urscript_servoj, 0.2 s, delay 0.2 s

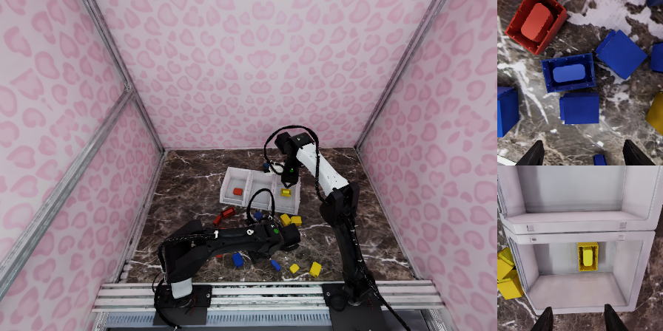R joints 26 135 141 -93 1 -54, 412 -108 135, 2 1 -100, 98 -19 2, 43. L joints -71 103 73 -61 -14 -101, 146 20 60, 22 11 -97, 51 -86 2, 66. Camera -116 58 889, 64 1 -77, -1 -100 -1
servoj([0.4548, 2.3572, 2.4538, -1.6197, 0.0125, -0.9365]) # right
rq_move(133) # right
servoj([-1.2324, 1.7983, 1.2711, -1.0612, -0.2487, -1.7580]) # left
rq_move(70) # left

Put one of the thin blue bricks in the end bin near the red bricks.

servoj([0.4545, 2.3567, 2.4568, -1.6400, 0.0119, -0.9364]) # right
rq_move(130) # right
servoj([-1.2325, 1.8097, 1.2574, -1.0578, -0.2615, -1.7589]) # left
rq_move(68) # left
